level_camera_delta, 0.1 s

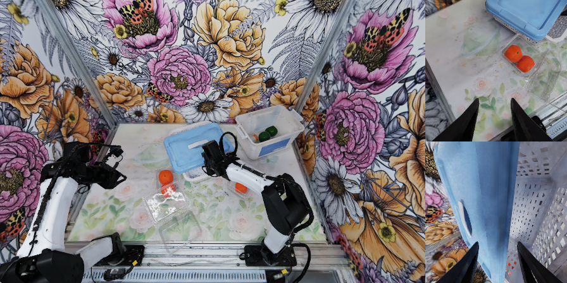R -16 743 503, -27 73 62, 30 68 -67, 61. L -373 658 371, 27 85 45, 86 0 -51, 52. Camera 867, 1 76 64, 100 -1 0

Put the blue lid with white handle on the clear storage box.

R496509502499499500477 L500500500
